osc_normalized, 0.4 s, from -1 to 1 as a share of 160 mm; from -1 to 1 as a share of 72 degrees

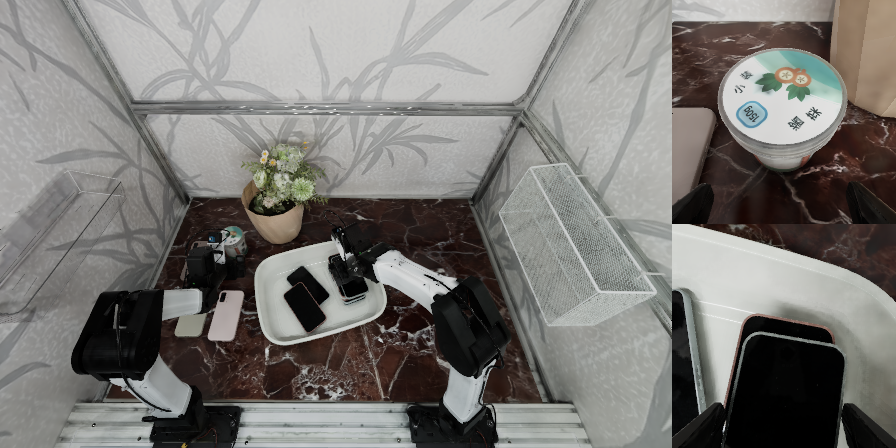R 386 -61 80, 44 21 -87, 48 -88 3, 76. L 434 317 56, 84 2 -55, 2 -100 0, 87. Camera -60 -28 847, 62 0 -78, 0 -100 0

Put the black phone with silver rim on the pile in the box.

[-0.007, 0.015, -0.027, 0.003, -0.001, 0.003, -0.28, 0.000, 0.000, 0.000, 0.000, 0.000, 0.000, -1.00]
